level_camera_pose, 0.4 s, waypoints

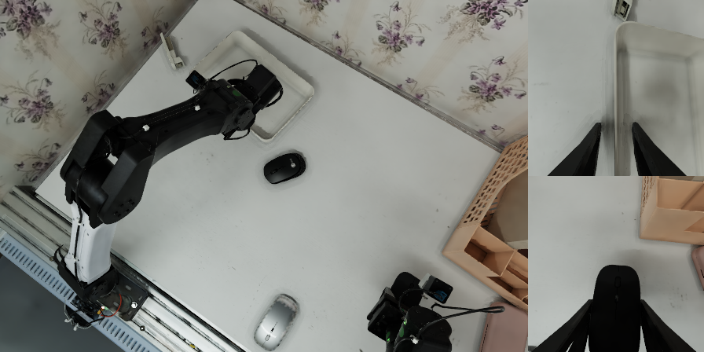R 263 716 -49, 32 79 52, 86 -2 -51, 57. L -89 781 384, -23 84 49, 65 -24 72, 39. Camera 809, 0 96 27, 100 0 0
R566679238532579552586498449057 L478695346477584549565476572039

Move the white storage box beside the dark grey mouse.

R566677239532577555586501449047 L478695346477584549565476572038
